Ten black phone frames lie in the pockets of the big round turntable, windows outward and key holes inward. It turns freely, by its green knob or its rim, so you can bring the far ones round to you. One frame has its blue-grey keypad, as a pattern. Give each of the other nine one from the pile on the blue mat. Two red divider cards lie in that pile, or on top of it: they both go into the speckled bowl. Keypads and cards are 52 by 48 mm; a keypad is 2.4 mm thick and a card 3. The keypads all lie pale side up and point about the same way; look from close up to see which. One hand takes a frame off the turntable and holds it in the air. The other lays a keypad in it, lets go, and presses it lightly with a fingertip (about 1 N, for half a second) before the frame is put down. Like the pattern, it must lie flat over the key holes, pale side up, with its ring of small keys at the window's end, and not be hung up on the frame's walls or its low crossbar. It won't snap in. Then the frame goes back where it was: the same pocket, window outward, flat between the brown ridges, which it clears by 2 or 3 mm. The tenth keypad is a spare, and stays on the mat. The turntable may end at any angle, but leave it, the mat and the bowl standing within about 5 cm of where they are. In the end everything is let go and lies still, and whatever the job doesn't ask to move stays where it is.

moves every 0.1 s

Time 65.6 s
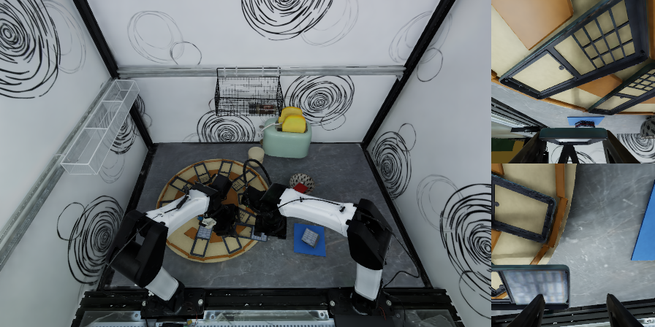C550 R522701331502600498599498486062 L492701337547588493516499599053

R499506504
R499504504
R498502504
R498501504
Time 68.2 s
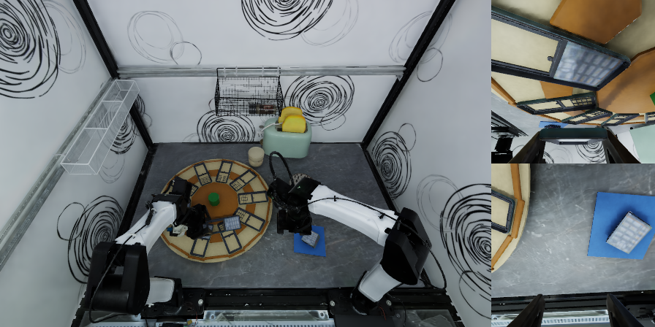C550 R540692330501600498600499496062 L465701339547587514476497597053

R510504503501480501500 L459506494500485501490
R510505503501479501500 L459505494500485501490
R510506504501478501500 L459505494500486500490
R509506504501478501500 L461506494500486500490
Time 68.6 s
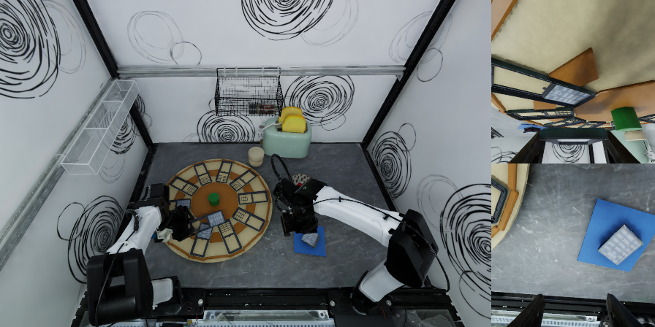C550 R545695331501600498599500515062 L450701339543587524457496590053

R510507504501478501500 L461506494500486500490
R509506505501477501500 L461506493500486500490
R509506505501478501500 L463505494500487500490
R510507505501477501500 L462508494500486500490
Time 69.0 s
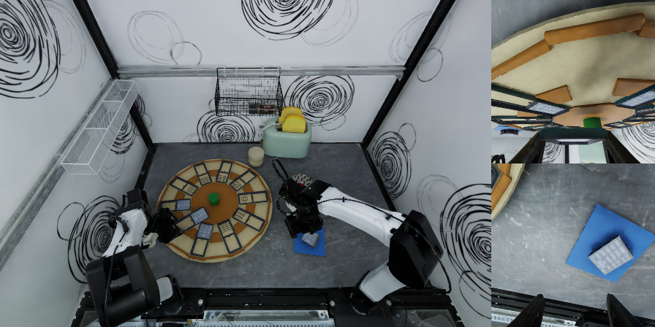C550 R549697332501600498594500533062 L436701339538587533441495581054

R511508505501476501500 L462511495499485500490
R509506504501478501500 L468511497499487499490
R510507505501476501500 L479524498500493500490
R511508506501474501500 L489534500
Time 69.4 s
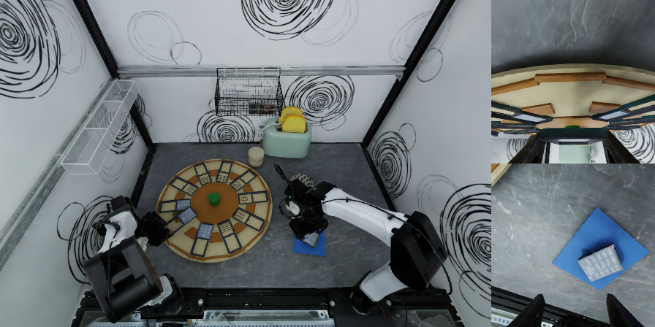C550 R553700333501600498586500551062 L427705338534587536431497572054

R508506504501479501500 L495531500
R509507505501477501500 L497520500
R510507505501475502500 L496507503503500502490
R514510506501472502500 L497505502
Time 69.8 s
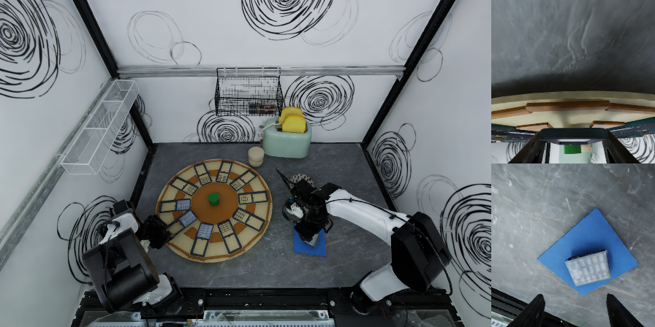C550 R558703335501600498574500568062 L426710338534587536431497573054

R514511505501471501500 L498505499
R507507505501476502500 L499505498
R501508504501482502500 L500505497
R498508504501488502500 L501503498
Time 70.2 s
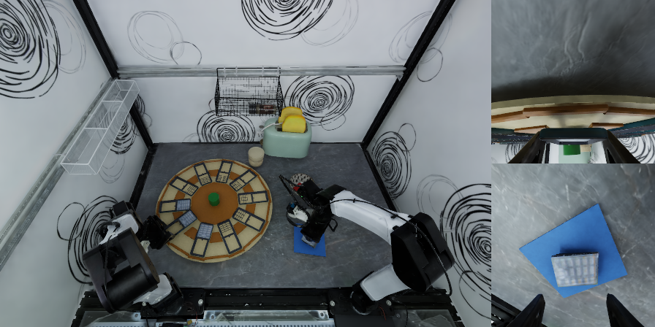C550 R562707336501600500559500581062 L426711338534587537431496572054

R498510502500492501500 L500502499
R498510501500495501500
R498510501500496501500
R498512500499496501500
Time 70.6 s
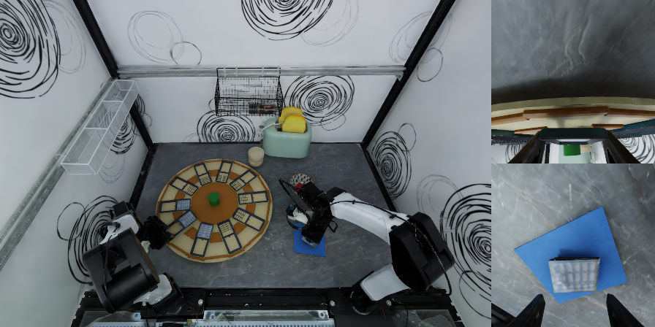C550 R563709336501600501555499584062 L426711338533586537431495572054

R499512501499497501500
R498510501
R497507500
R497505499
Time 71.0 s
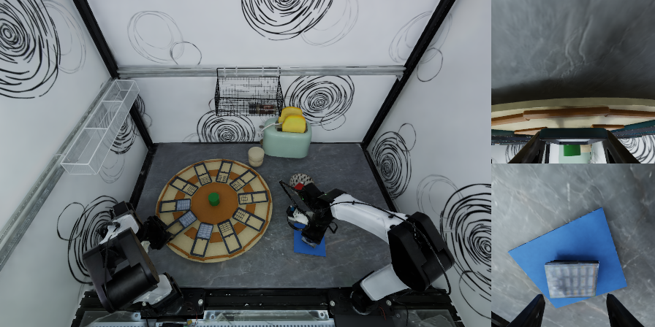C550 R563710337500600502554498584062 L426711338534587537431496572054

R497505499
R497505498497498500500
R498505498497499500500
R498504498
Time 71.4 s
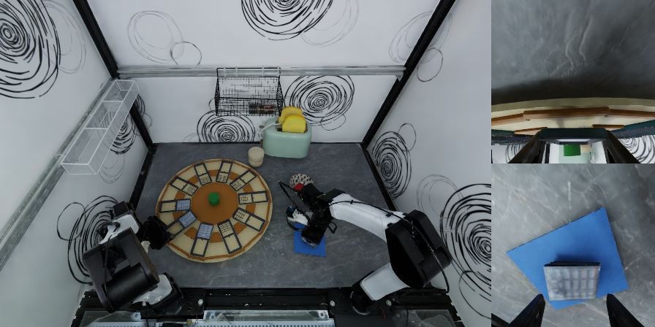C550 R563712337501600501553499585062 L426711338534587537431496572054

R497501499
R497499499
R497499500
R497499500
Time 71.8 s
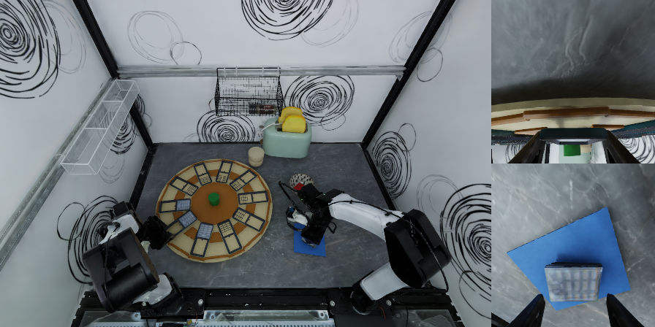C550 R563712336501600500553500585062 L426711338534587537431496572054

R498499500
R499499501
R499498501
R499498501
R499498501
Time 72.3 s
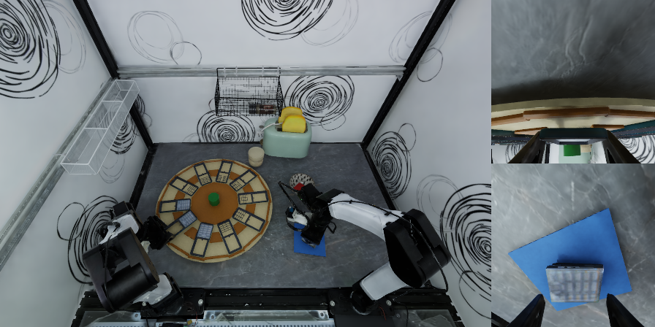C550 R563712336500600499553500585062 L426711338534587537431496572054

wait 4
R501504499 L500501499
R500507500 L500503499499500500490
R500509500 L500504498498500499490
R500510500 L500504498
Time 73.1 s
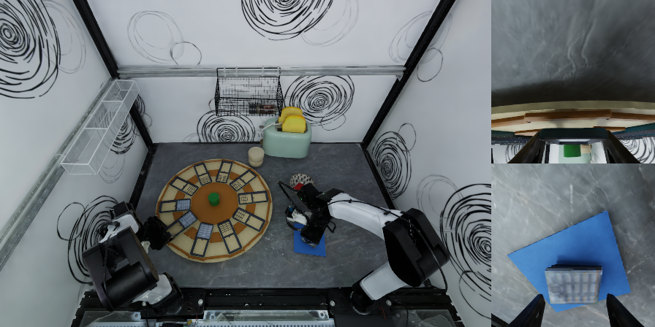C550 R562712337500600500553500585062 L426712337534587536431497572054

R501510499 L500504498
R502511498 L500504499499500500490
R502511496 L501504499498501499490
R502509496 L501505498
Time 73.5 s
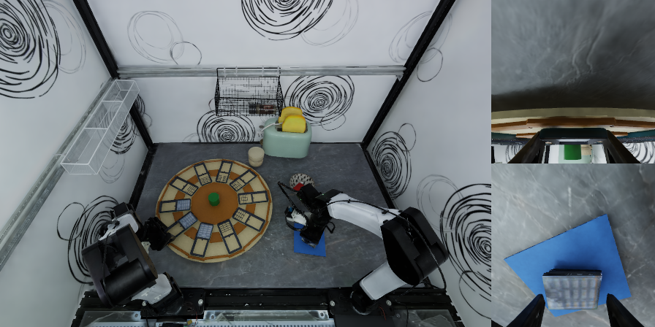C550 R562714337500600500553500585062 L426713337535587535431499572054

R502508497 L501504499
R502507497
R502507496
R503506496
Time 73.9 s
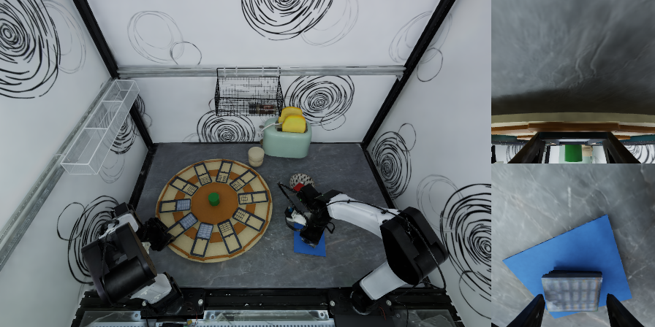C550 R562714337500600500553500585062 L426714337536587534431500573054

R502505496
R501503499
hold
hold
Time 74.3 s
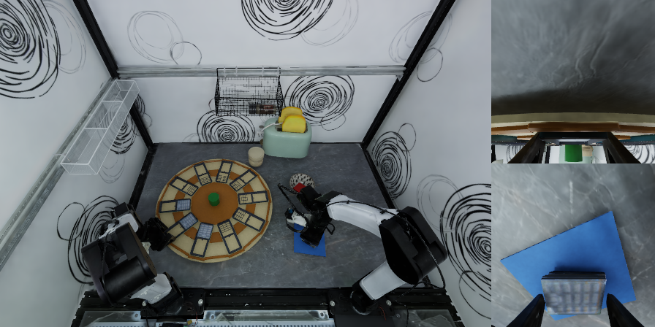C550 R563715337500600500553500585062 L426714337536587534431500573054

hold
hold
R501500499500500499483 L500502500499500500522
R501500499500500499483 L501503500499500501522
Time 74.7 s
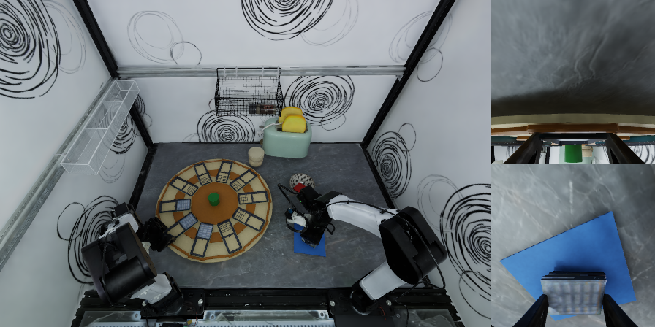C550 R563715337500600500553500585053 L426714337536587534431500573066

R501500499500500500490 L501503500499500501516
R501500499500500500495 L500503499
R500497500500500500495 L501503499
R500494500500500500495 L501504499
R500488500500500500505 L496505504499503500500
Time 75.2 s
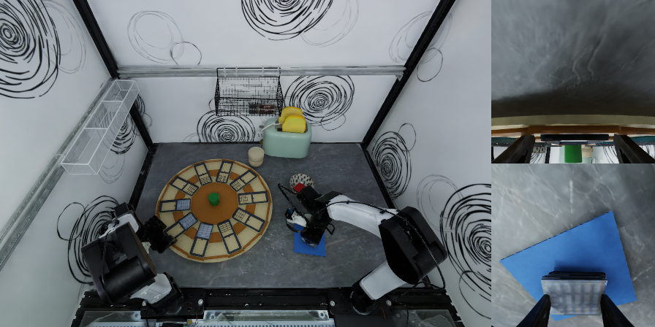C550 R563715336500600500553500585051 L426714337536587534431499573074

R500483500 L491506510499507500500
R500476500 L483505521499514500500
R498471503 L478505527498520501500
R498475504 L478505531498524501500
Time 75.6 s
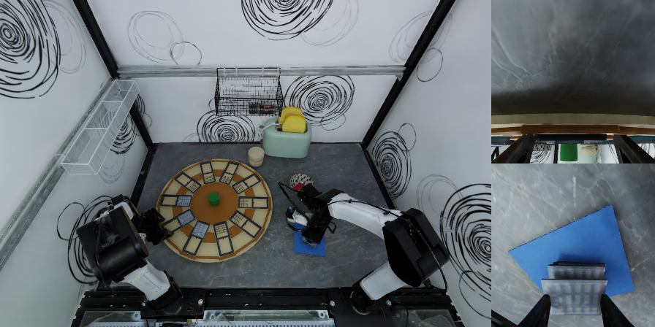C550 R563712336501600498553501585051 L421714346541586530441499581074

R499482503 L479506531498526502500
R500488502 L482506531498528502500
R499490503 L484507531498529503500
R498490504 L487507533498529503500
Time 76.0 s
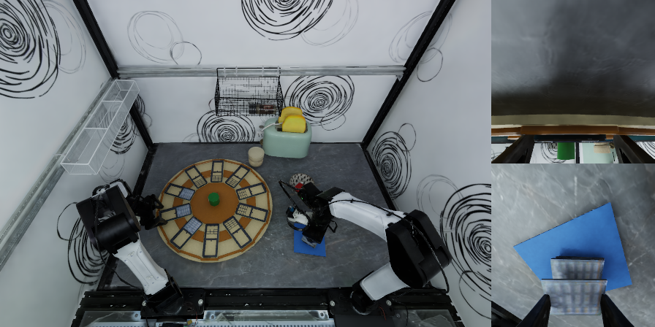C550 R563710335501600498553501585051 L415714359548585520463499593074

R498491504 L488507533498529504500
R498494503 L491508527498525504500
R499497502 L494508520498521503500
L496507506497514503500
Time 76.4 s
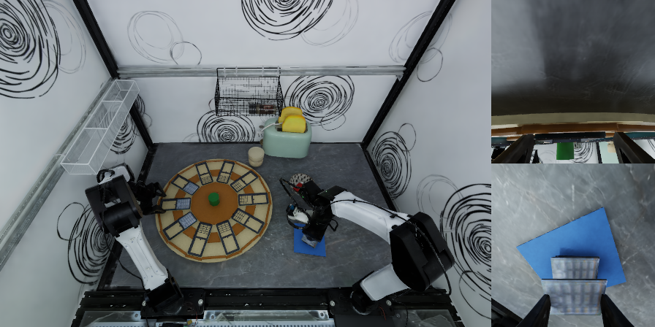C550 R563708336500600500553500585051 L412714371550586511484496599074

L497506496496509503500
L504494492496506503500
L512481493495504503500
L514477496496503503500
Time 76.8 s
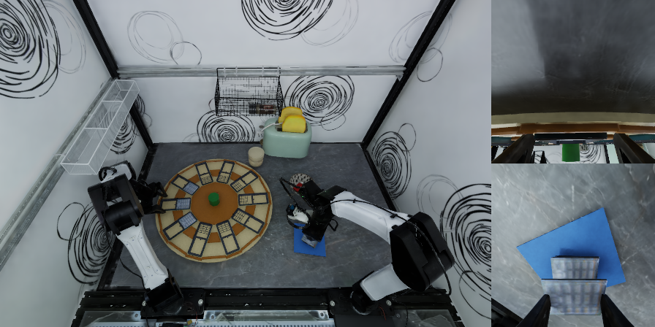C550 R563708336500600500553500585051 L414714370550587506490499600074

L519468499498502502500
L520461501
L513465495500495501500
L508473489500491501500
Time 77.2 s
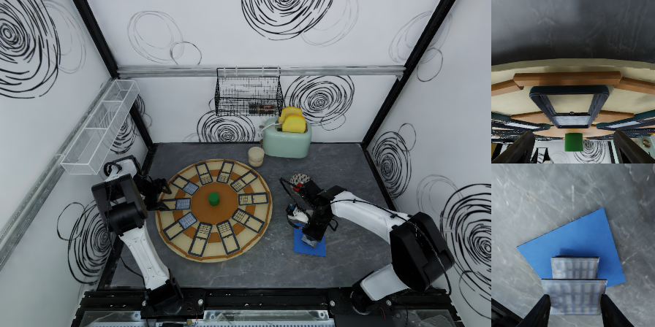C550 R563708336500600500553500585051 L419707369548587505492499600074

L504482476499484500500
L503489469499479499500
L498490467501475500500
L495489470503474501500
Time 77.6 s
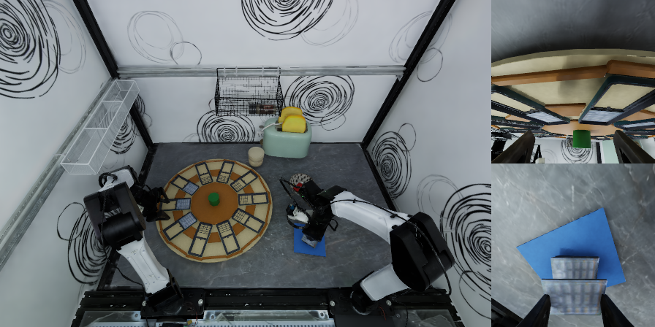C550 R563708336500600500553500585051 L421706357547588509475503597074

L496489472504474501500
L498490473504474501500
L499491484503480500500
L501492487503482500500
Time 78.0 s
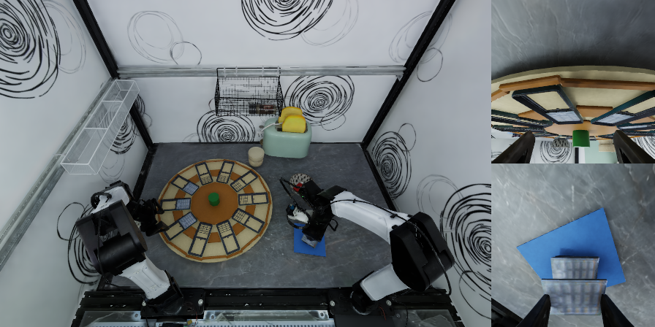C550 R563708336500600500553500585051 L421705346542588520454502589074

L502493489503484500500
L504495484502484499500
L502492488502486499500
L502496494503489499500
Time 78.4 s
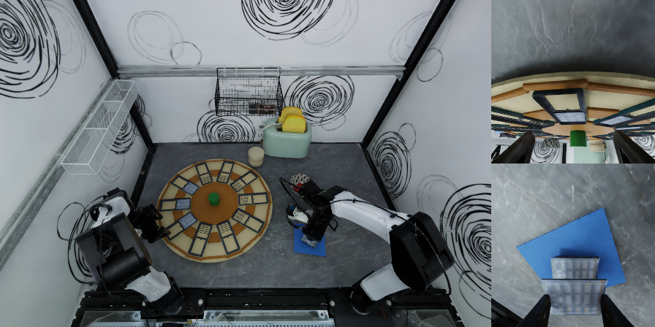C550 R563708336500600500553500585051 L423705341539589526443501582074

L503500497502492499500
L504502498502493499500
L503502500502493499500
L502501500503494499500
